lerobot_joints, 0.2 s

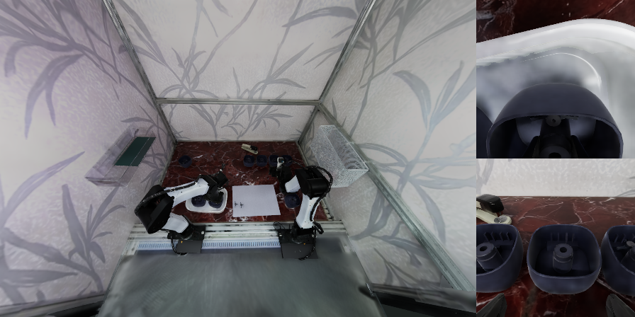R joints 7 114 33 62 3 1, 454 -251 64, 95 7 -31, 7 -100 0, 80. L joints -38 81 44 -49 -3 -24, 181 165 52, 8 -1 -100, -26 -97 -1, 25. Camera -140 32 867, 63 0 -78, 3 -100 2
{"right_j1.pos": 7.2, "right_j2.pos": 114.4, "right_j3.pos": 33.5, "right_j4.pos": 61.9, "right_j5.pos": 3.2, "right_j6.pos": 1.0, "right_grip.pos": 86, "left_j1.pos": -38.4, "left_j2.pos": 81.5, "left_j3.pos": 44.4, "left_j4.pos": -49.3, "left_j5.pos": -3.0, "left_j6.pos": -24.3, "left_grip.pos": 27}

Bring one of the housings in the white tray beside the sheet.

{"right_j1.pos": 12.7, "right_j2.pos": 112.1, "right_j3.pos": 29.3, "right_j4.pos": 64.8, "right_j5.pos": 1.0, "right_j6.pos": 0.2, "right_grip.pos": 85, "left_j1.pos": -38.2, "left_j2.pos": 79.2, "left_j3.pos": 50.1, "left_j4.pos": -60.4, "left_j5.pos": -2.6, "left_j6.pos": -25.2, "left_grip.pos": 20}
